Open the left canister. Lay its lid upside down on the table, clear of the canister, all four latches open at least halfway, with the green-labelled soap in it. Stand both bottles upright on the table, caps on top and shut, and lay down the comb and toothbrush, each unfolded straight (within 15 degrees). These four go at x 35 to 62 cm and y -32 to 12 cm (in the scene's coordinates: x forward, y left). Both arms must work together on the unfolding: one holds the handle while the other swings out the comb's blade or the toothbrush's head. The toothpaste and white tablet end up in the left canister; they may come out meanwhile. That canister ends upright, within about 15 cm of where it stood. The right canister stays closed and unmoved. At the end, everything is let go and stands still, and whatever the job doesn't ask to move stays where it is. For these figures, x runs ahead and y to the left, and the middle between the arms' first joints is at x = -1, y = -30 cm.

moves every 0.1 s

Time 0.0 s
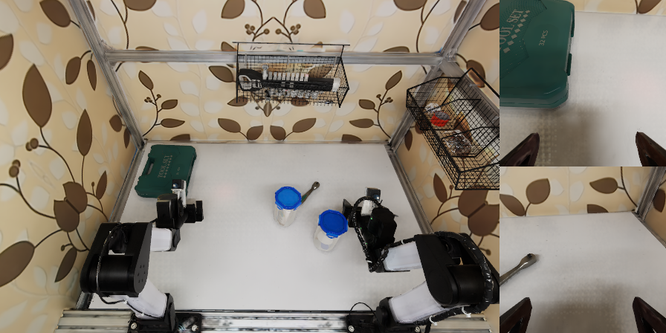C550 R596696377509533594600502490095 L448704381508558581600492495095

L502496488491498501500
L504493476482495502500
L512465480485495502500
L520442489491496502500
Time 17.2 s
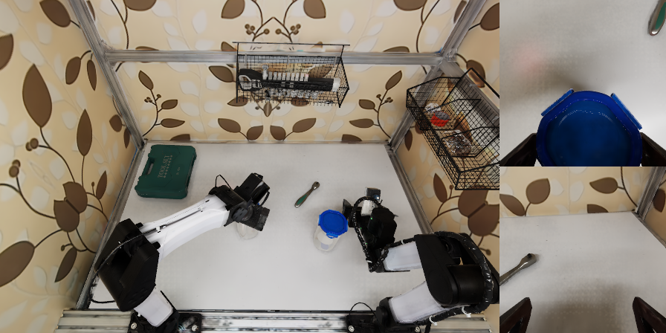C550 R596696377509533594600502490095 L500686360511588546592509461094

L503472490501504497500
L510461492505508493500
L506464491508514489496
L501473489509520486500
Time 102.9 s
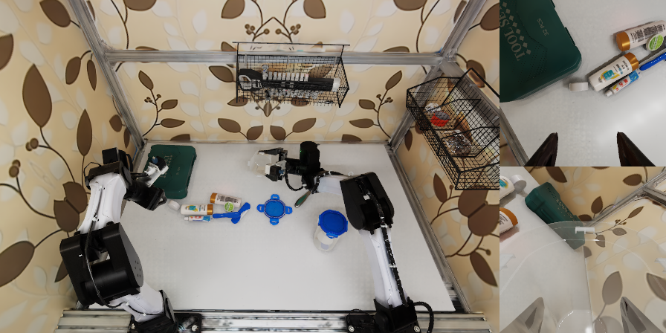C550 R510687415405511529509420560071 L429680371524589538586499449059

R500496500
R500497500
hold
hold
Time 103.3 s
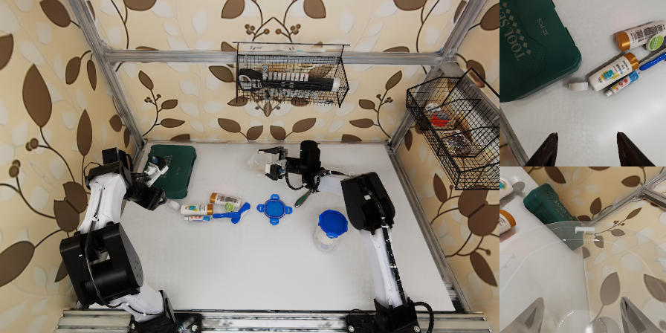C550 R510686415405511529509420559071 L429680371524589538586499449059

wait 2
L494503506499484499500
L489506512498469499500
L490513514496458499494
L494519511494454498494
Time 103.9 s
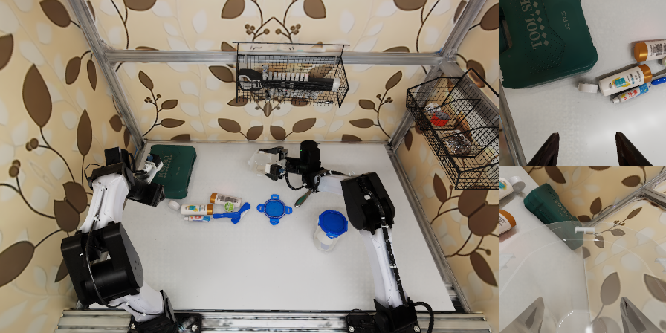C550 R510686415405511529509420559071 L427681373517590541595497467056

L499523509493452498494
L498524508493451498500
L497526508493450499495
L497527507493449499500
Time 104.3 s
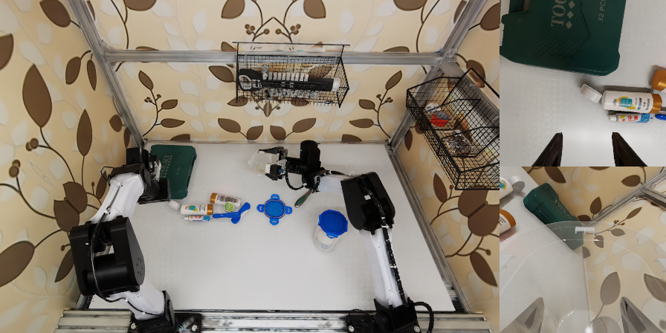C550 R510686415405511529509420559071 L429689377501593536599493515048

L497526505492449500500
L497524505493449500500
L496520507493449501495
L497517506494450502495
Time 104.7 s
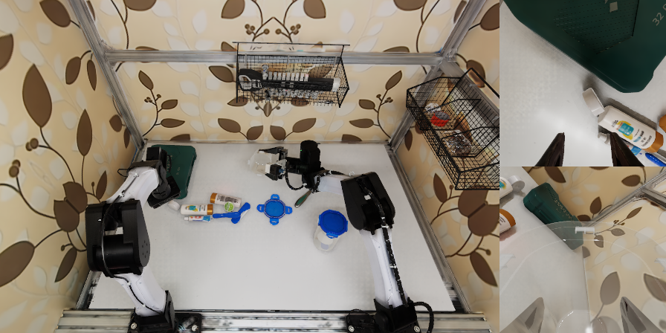C550 R510686416405511529509420559071 L431697380490596525582494557044

L498517508494454503494
L499518508493458503500
L498514507494468503500
L497511505495476504500
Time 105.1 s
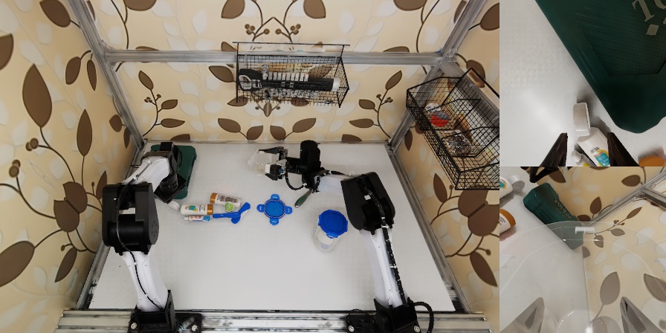C550 R510686416405511529509420559071 L432703385484597516559496581040

L497505498496485505500
L497501495497491505500
L497500493497495505500
L496500494497497505500
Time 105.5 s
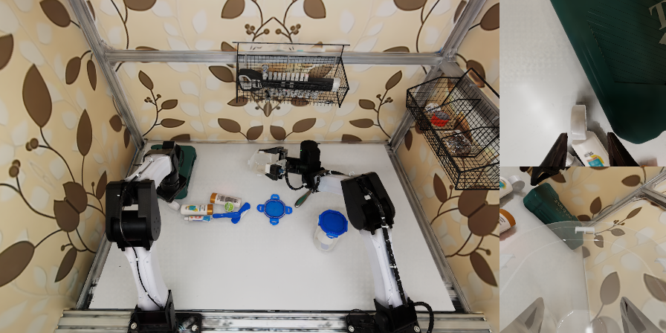C550 R510686416405511529509420559071 L432704386483598513549497587040

L496500494497498505500
L496500495497499505500
L497500496497499504500
L498500497498500503500
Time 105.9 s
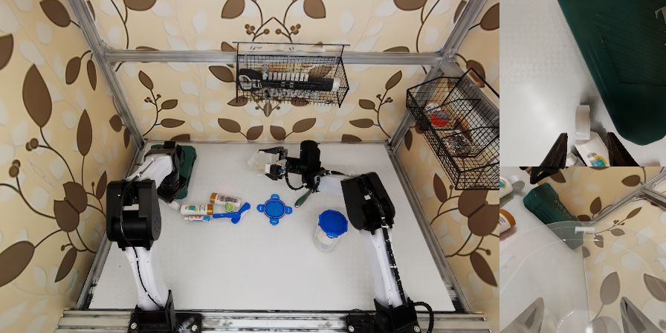C550 R510686416405511529509420559071 L431703385479597511548500588040

L499501498
L499501498
hold
hold
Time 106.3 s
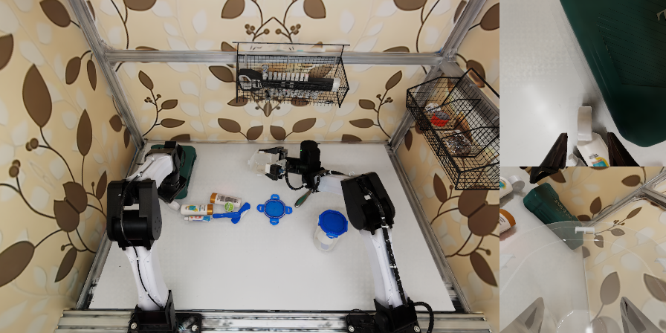C550 R510686416405511529509420559071 L431703385478597510547501588040

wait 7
L501507501
L501512502501500500500
L501519501
L502521500
L501519502
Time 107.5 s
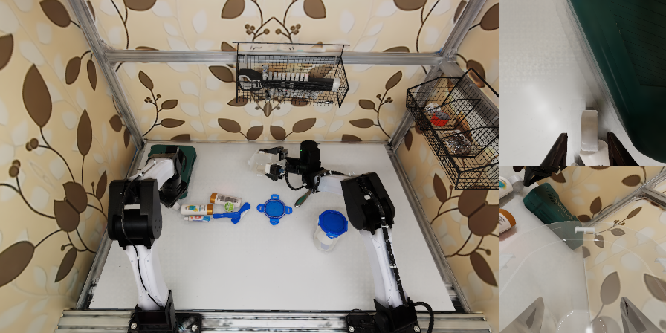C550 R510686415405511529509420559071 L431709383478597509547503588040

L501514504
L501508505
L501507505
L501508504
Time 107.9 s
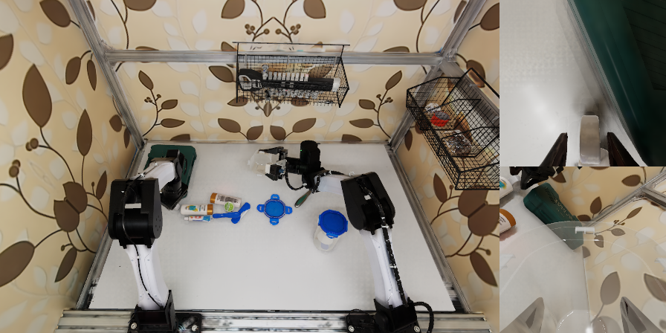C550 R510686415405511529509420559071 L431712383478597510547502588040

L501509503501500500500
L501509501
L501508502
L501508501
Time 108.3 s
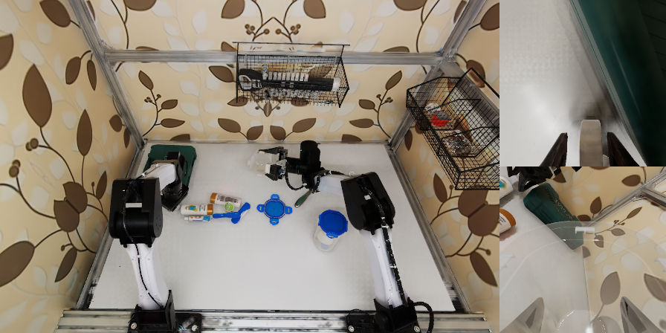C550 R510686415405511529509420559071 L431714383478597510547502588040

L501506502
L501504502
L501502503
L501501502
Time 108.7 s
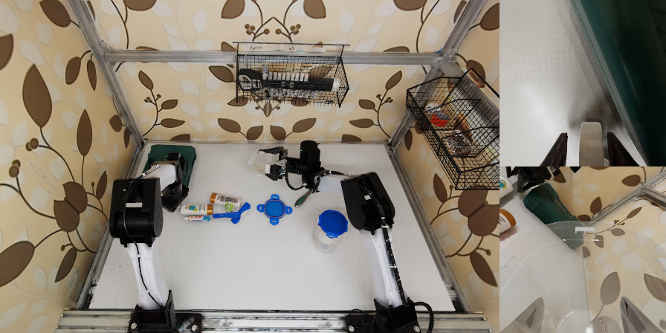C550 R510686415405511529509420559071 L431715383478597510547501588040

L501501502
L501501502
L501501501
hold
hold
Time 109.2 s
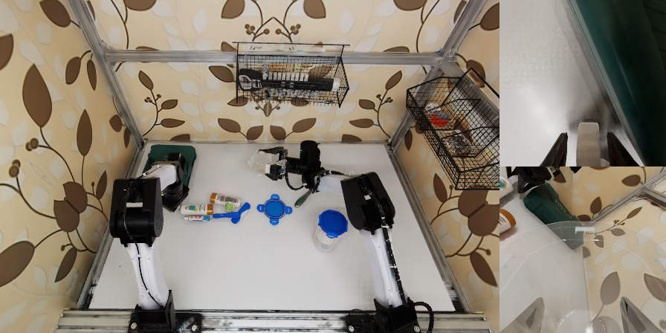C550 R510686415405511529509420559071 L432715384478597511548501588040

L500501500499500500495
L500501500499500500495
L500500500499500500494
L499498501500500500494
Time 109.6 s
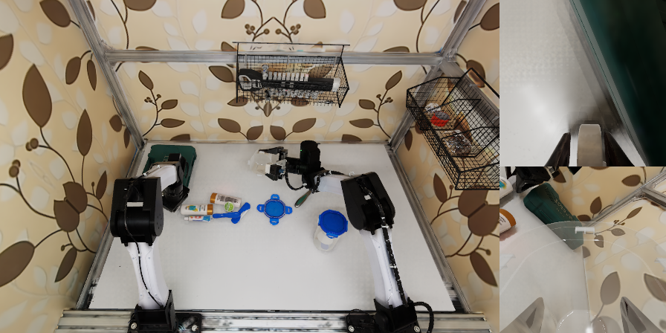C550 R510686415405511529509420559071 L432716383478597510548502588033

L500497501500500500494
L500497501500500500494
L500497501500500500494
L499497502501500500494
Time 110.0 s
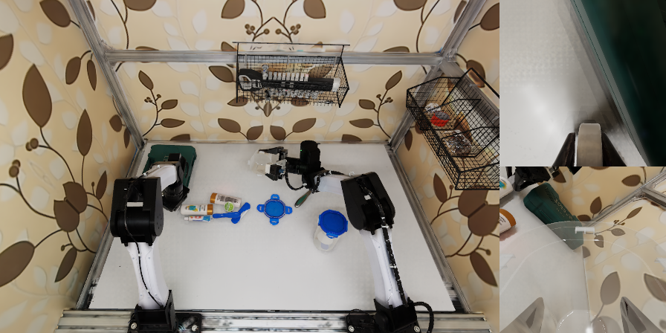C550 R510686415405511529509420559071 L432716383478597509548502588024

L500498502501500500494
L500498501501500500494
L500498501501500500494
L500498501501500500494
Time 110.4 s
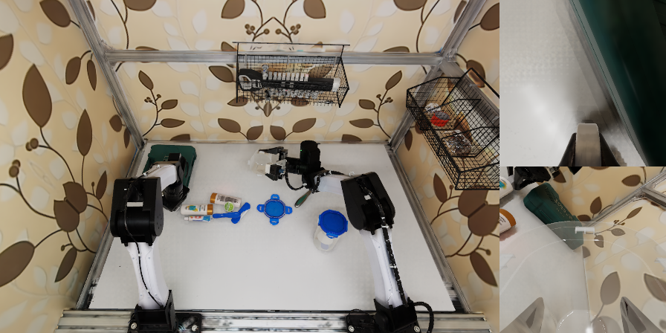C550 R510686415405511529509420559071 L432716383478597510548502588017

L500499501500500500494
L500499501500500500495
L500498501501500500495
L500499500500500500507
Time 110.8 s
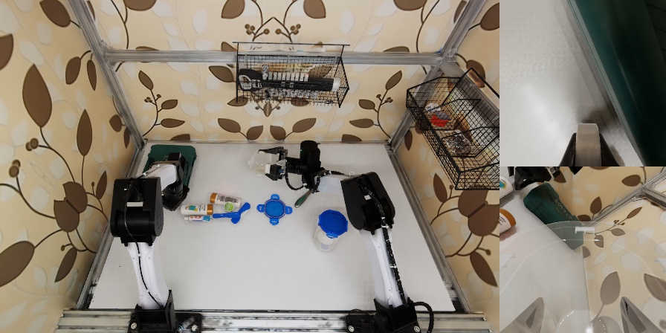C550 R510686415405511529509420559071 L432716384478597510548502588017

hold
hold
hold
L502487495498499499500
L504475490496498497500
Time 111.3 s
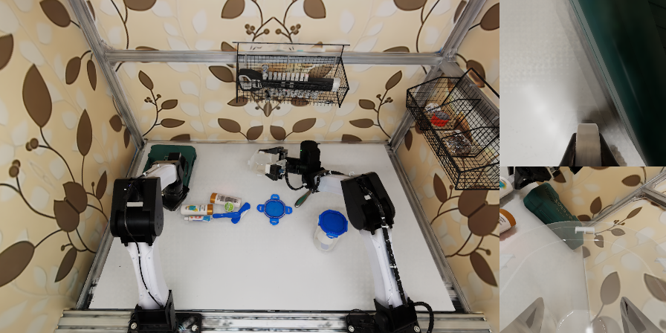C550 R510686415405511529509420559071 L432715383478597508547503588017

L516458500503496493500
L528445510511495488500
L546443515518496483500
L559448515520496480500
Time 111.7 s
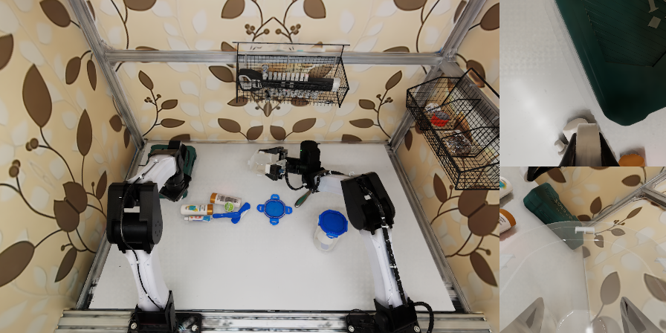C550 R510686415405511529509420559071 L437702386484597516545493589017

L566457512520497477500
L569463513520497476500
L568466513521496475500
L567465514521496475500
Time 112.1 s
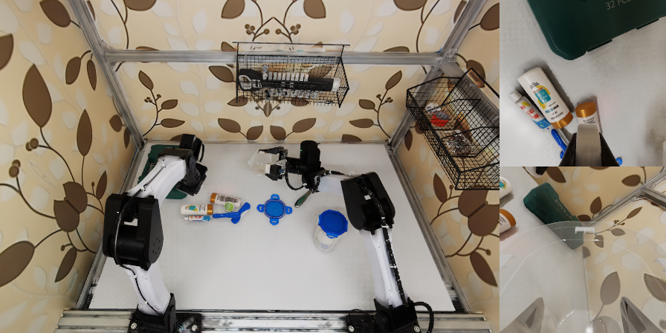C550 R510686415405511529509420559071 L457690389502594534540468586017

L567463516522496474500
L567461518524496474500
L567460517524496474500
L568458517524497473500
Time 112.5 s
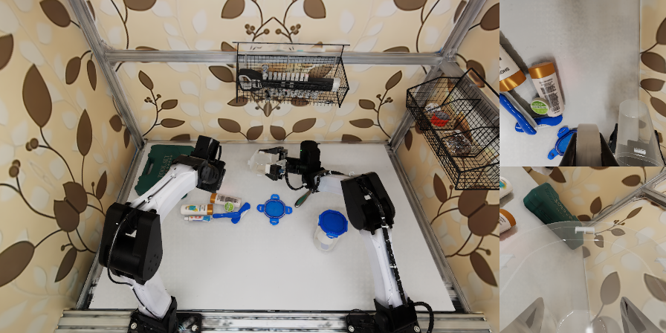C550 R510686415405511529509420559071 L480680391520582553528443577017

L567457516524498474500
L566458514523499474500
L560468512519500478500
L553477512515501482500
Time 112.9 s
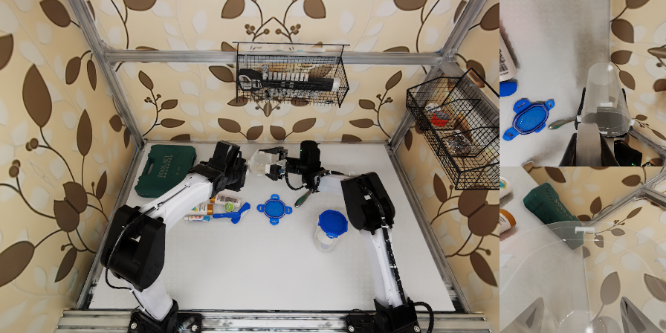C550 R510686415405511529509420559071 L500673393536567565516427566017

L535489515511500488500
L521502519506499493500
L509506516504499496500
L505501513503499497500
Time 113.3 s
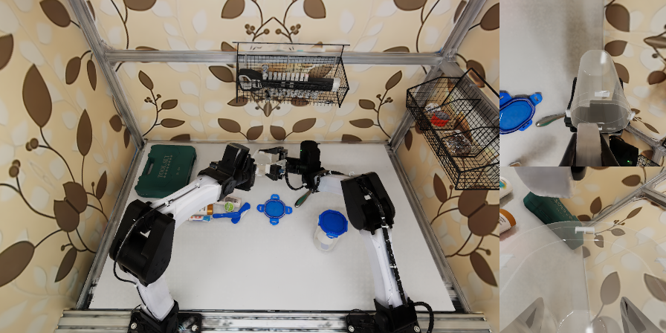C550 R510686415405511529509420559071 L507674395539563567512424564017

L504492510505499496500
L504489509505499496500
L504490509505500497500
L504491508505500497500
